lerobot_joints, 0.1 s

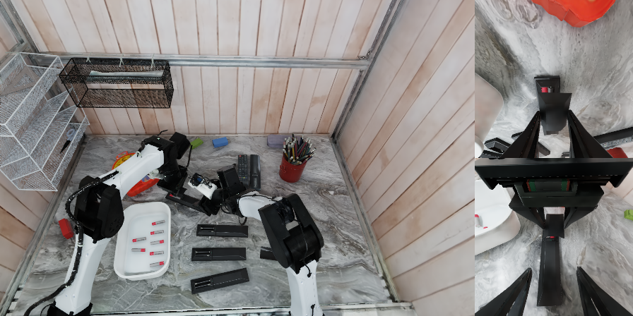R joints 30 119 70 6 -29 -28, 408 21 53, 31 74 -60, 93 -36 5, 66. L joints -23 138 124 -73 2 -92, 443 107 50, 5 -5 -100, 93 -36 6, 40. Camera -86 -97 879, 64 -1 -77, 2 -100 3
{"right_j1.pos": 29.9, "right_j2.pos": 119.0, "right_j3.pos": 70.2, "right_j4.pos": 5.6, "right_j5.pos": -28.7, "right_j6.pos": -27.9, "right_grip.pos": 70, "left_j1.pos": -23.5, "left_j2.pos": 138.3, "left_j3.pos": 124.1, "left_j4.pos": -72.5, "left_j5.pos": 1.8, "left_j6.pos": -92.3, "left_grip.pos": 42}

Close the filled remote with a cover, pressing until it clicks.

{"right_j1.pos": 29.9, "right_j2.pos": 119.3, "right_j3.pos": 70.2, "right_j4.pos": 5.4, "right_j5.pos": -28.7, "right_j6.pos": -28.0, "right_grip.pos": 70, "left_j1.pos": -23.7, "left_j2.pos": 138.7, "left_j3.pos": 124.0, "left_j4.pos": -73.2, "left_j5.pos": 0.3, "left_j6.pos": -92.9, "left_grip.pos": 36}
